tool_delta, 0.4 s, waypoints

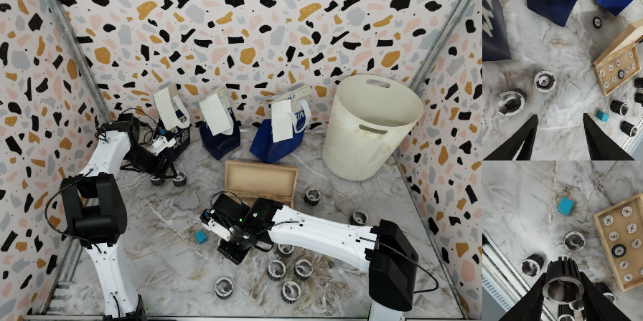R -12 757 306, -25 96 15, 52 1 85, 50. L -227 751 552, 46 87 17, 80 -33 -50, 64. Camera 868, 1 78 63, 100 -2 0

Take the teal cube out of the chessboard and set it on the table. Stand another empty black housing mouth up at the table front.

R464493543500481490488 L505430505530496527501
